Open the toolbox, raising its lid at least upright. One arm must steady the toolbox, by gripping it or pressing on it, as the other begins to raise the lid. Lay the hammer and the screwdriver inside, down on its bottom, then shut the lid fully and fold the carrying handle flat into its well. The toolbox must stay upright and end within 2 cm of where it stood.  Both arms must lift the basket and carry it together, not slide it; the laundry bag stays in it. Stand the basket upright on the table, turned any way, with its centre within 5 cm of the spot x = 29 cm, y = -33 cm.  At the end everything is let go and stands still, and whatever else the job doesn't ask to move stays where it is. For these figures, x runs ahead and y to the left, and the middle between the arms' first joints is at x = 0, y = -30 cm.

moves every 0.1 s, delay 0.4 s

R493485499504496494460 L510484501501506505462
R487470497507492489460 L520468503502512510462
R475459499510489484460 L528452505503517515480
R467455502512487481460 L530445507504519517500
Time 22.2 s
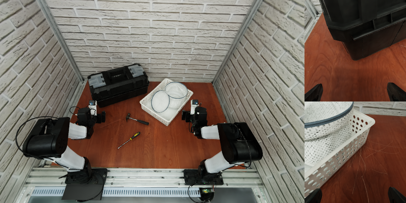C552 R570688375501550587600494502092 L412690371489550586599514504092

R463467505510487481460 L528451507501518517500
R463474509508489481475 L525462504499517517500
R470476511508492484493 L520473502497515514500
R468478513508493485500 L517474504497514514500
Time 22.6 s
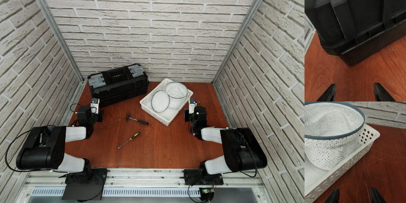C552 R564680374497544590599486510035 L418680372495546589597522494055

R466483513507493485500 L517470509498515514500
R464484513507493486500 L517466512500515513500
R462483513508493486500 L515465517501515513500
R461482513509493486500 L513469521500515513500
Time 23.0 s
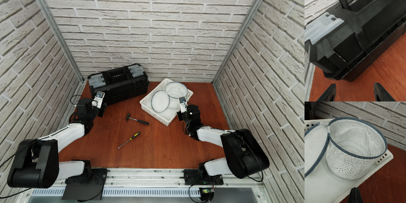C552 R551674375490538592592469523000 L425667374502544590591537480055

R459483513510493486500 L513472524500516513500
R458482513510493487500 L511476527499516513500
R458482514511493488500 L510478528499516513500
R457482514511493488500 L509478530500516513500
